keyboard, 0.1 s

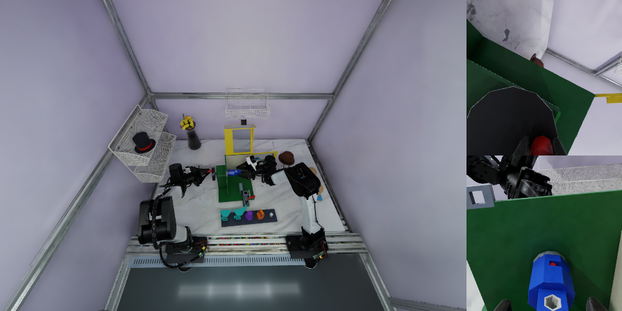R 40 755 484, -99 0 -10, -10 8 99, 50. L -144 739 473, 76 28 58, -5 -88 47, 16. Camera 892, 1 78 62, 100 -1 0

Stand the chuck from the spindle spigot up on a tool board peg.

R> x1 L> x16
